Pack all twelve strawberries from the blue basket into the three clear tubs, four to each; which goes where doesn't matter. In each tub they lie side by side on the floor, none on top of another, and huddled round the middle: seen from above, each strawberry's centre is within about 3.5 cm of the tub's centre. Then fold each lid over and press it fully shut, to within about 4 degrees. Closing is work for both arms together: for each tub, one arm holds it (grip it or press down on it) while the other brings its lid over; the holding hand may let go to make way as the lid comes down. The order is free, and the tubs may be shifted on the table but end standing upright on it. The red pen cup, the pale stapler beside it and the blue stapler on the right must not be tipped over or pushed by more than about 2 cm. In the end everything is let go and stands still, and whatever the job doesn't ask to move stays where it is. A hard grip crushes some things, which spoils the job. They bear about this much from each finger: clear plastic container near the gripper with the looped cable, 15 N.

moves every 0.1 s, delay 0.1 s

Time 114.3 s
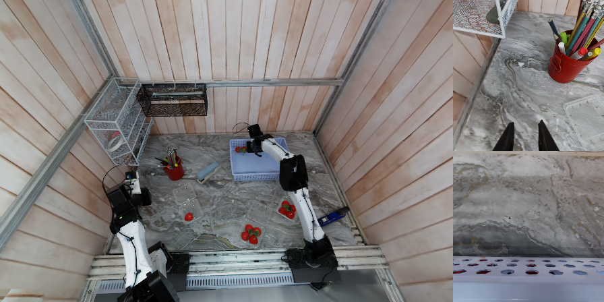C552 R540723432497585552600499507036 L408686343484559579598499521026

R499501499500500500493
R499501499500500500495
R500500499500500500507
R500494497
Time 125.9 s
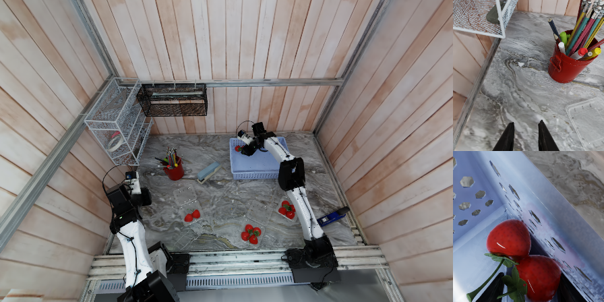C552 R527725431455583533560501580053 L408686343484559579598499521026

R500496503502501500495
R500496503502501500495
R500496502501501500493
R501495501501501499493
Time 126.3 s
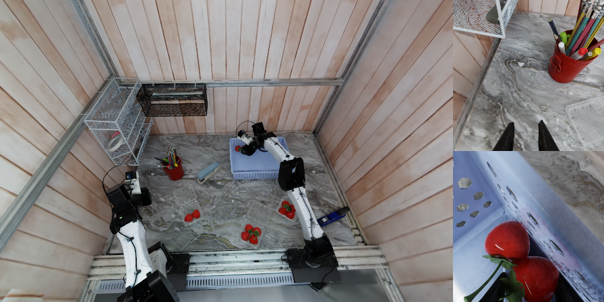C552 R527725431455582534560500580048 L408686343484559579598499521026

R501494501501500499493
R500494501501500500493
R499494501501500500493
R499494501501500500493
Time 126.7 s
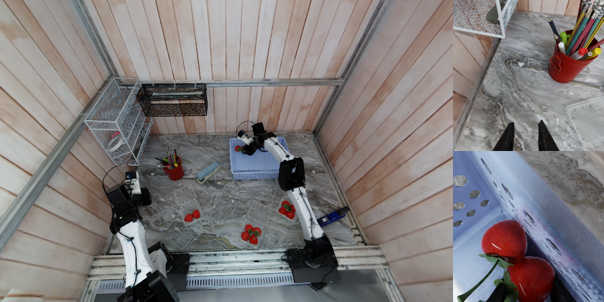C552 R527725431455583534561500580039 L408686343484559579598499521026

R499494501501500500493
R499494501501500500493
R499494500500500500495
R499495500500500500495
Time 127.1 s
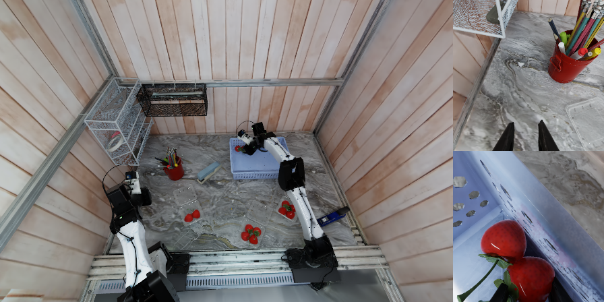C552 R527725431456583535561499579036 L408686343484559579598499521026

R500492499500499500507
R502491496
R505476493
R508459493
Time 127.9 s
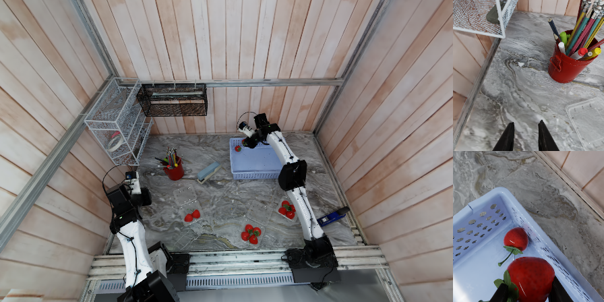C552 R528704430455581537561498579036 L408686343484559579598499521026

R465452444495496499500
R448465438495496499500
R441478436497496499500
R441479447502498501500
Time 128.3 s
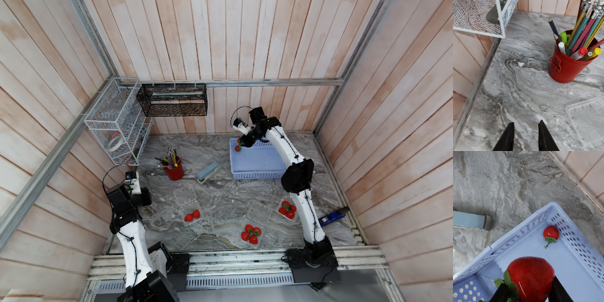C552 R517687411454584530556501583036 L408686343484559579598499521026

R448494449503500501500
R452504450503501502500
R455515449503501502500
R453517451504501503500
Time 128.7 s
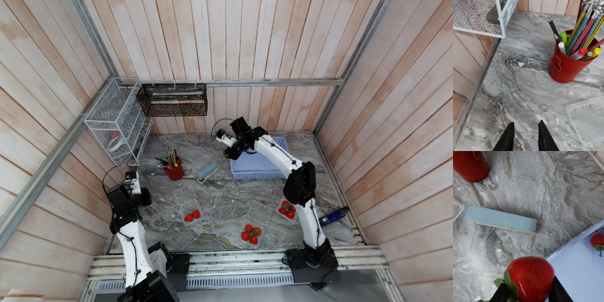C552 R501686392454585527552501586036 L408686343484559579598499521026

R452519451505501504500
R452520451505502504500
R452520451505502505500
R452519451505502505500
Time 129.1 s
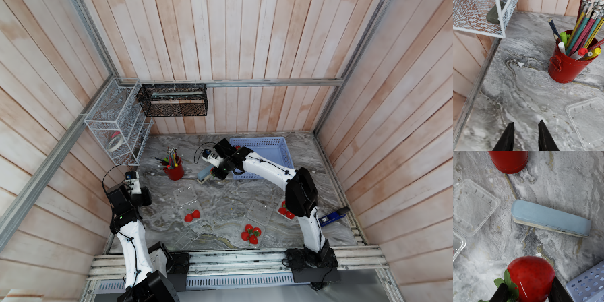C552 R484696367454585524547501588036 L408686343484559579598499521026

R454518453505502505500
R456517454504502505500
R461517461503503504500
R467521466502503503500
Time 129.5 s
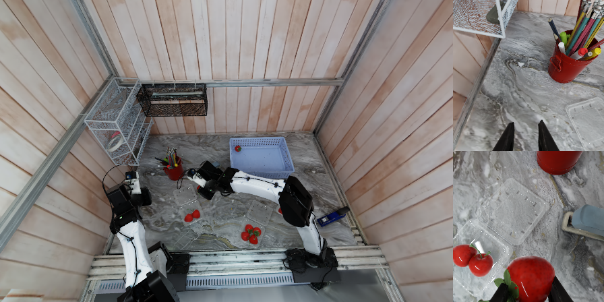C552 R471701350451584524544500590036 L408686343484559579598499521026

R475525476501503501500
R481530482501503499500
R488529489500503498500
R491524493501503499500
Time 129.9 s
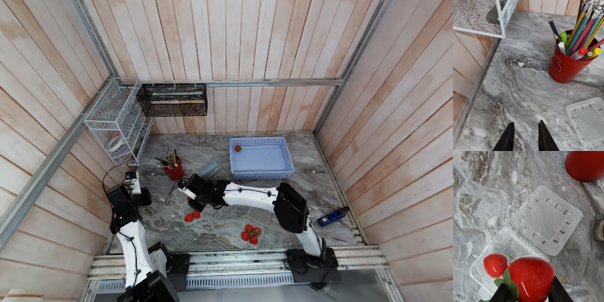C552 R461704336448582524543501590036 L408686343484559579598499521026

R494518498501503499500
R497515502
R499516503
R500516504
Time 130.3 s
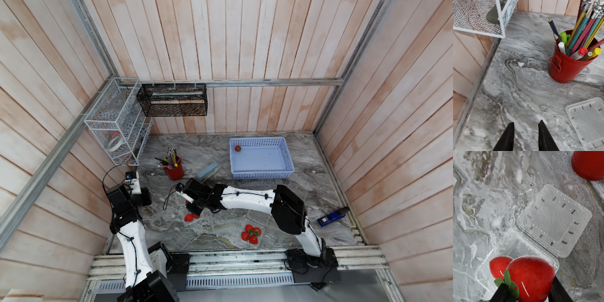C552 R459705334448581525544501590036 L408686343484559579598499521026

R499516504
R499516503
R500514503
R500508502
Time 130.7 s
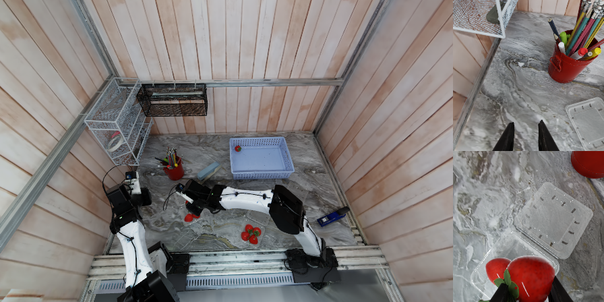C552 R459708335449582526545500589036 L408686343484559579598499521026

R500503501
hold
hold
R502502499
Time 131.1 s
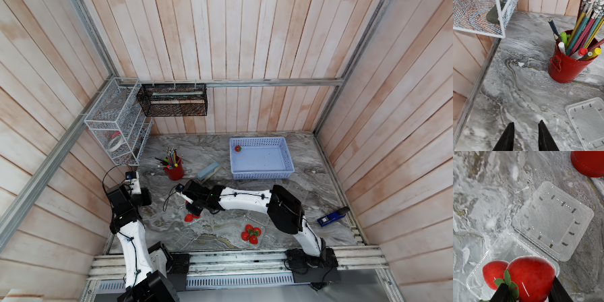C552 R458709336449582527545499589036 L408686343484559579598499521026

R502502499
R502502499
hold
hold
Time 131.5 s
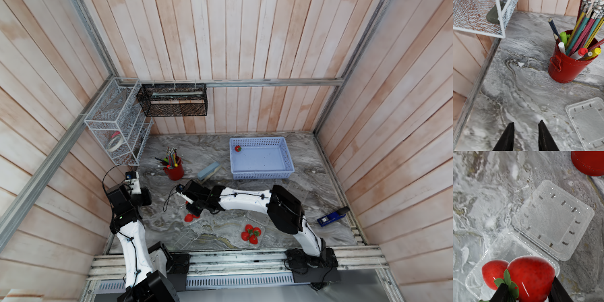C552 R459709335449582527545499589036 L408686343484559579598499521026

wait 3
R500504500
R500509500
R501518501
R500524501
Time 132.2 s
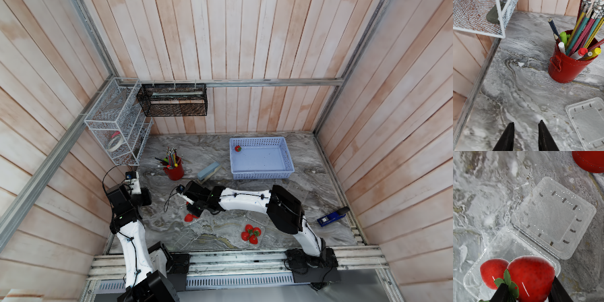C552 R459711335450582526545499589036 L408686343484559579598499521026

R499523502
R498518503
R497507503
R496501503
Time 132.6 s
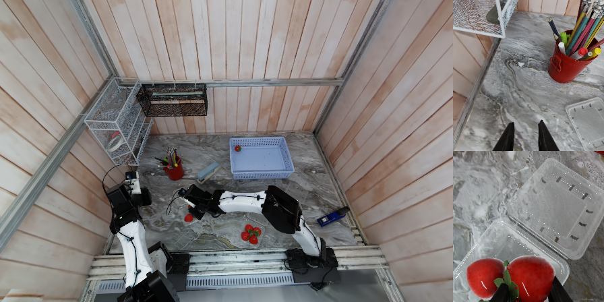C552 R460718335451583526545499589036 L408686343484559579598499521026

R497499503
R498500503
R499501502
R499501502
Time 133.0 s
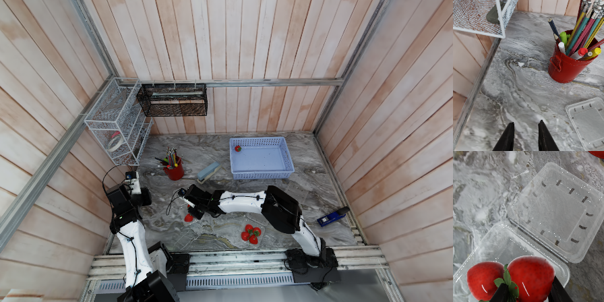C552 R459718335450582526545499589036 L408686343484559579598499521026

hold
hold
R500501500500500500514
R500501500500499500507
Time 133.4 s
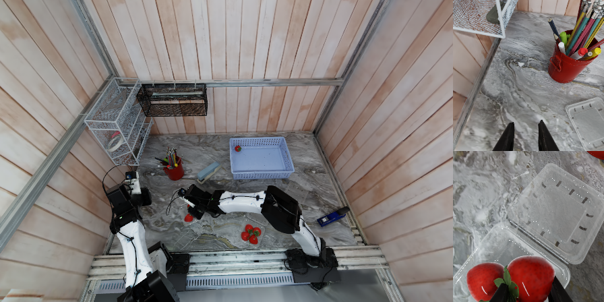C552 R459718335449582527545499589038 L408686343484559579598499521026

hold
hold
hold
hold
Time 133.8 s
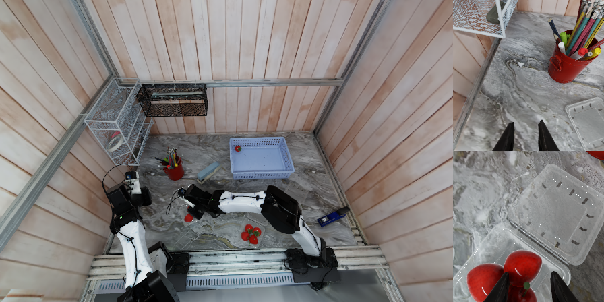C552 R459718335449582526545499589043 L408686343484559579598499521026

hold
R500493499
R500486500
R505469507500502500511
R508451514500503501511
R521441537501509504506
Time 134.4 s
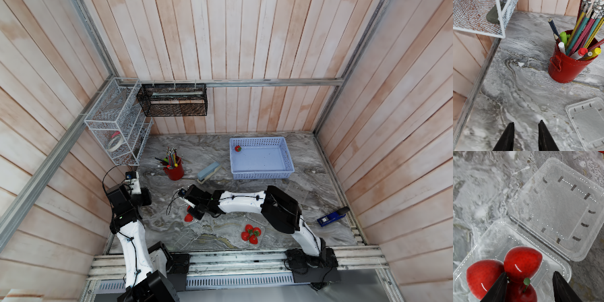C552 R460718335451583525545499589047 L408686343484559579598499521026

R535437558501514506500
R547439572501518507500
R550445575501519507500
R549450570501519507500
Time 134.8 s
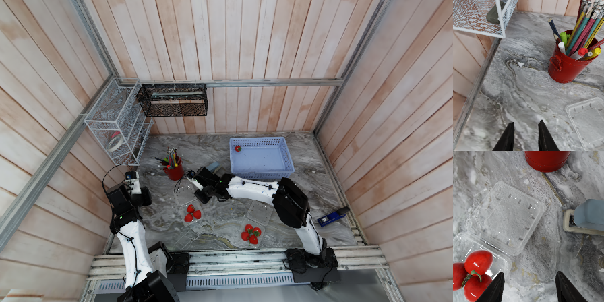C552 R471706354453582533558501581053 L408686343484559579598499521026

R545451566501517507500
R544448566501517508500
R545445568501518509500
R546449568501519508500
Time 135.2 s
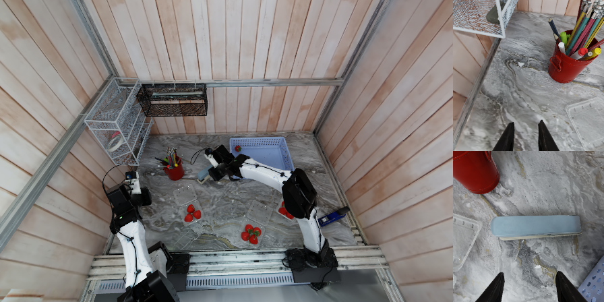C552 R486697378457580542573504568053 L408686343484559579598499521026

R548458567499519507500
R548485565497519505500
R548509563495519504500
R544538554494518503500
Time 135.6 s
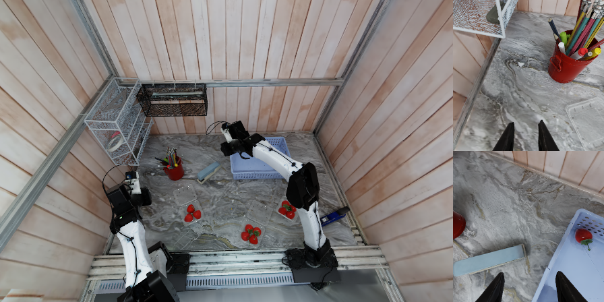C552 R501684403460574554585508551053 L408686343484559579598499521026

R537551549495517504500
R527550541497514505500
R520544538500513506500
R514534531501511505500
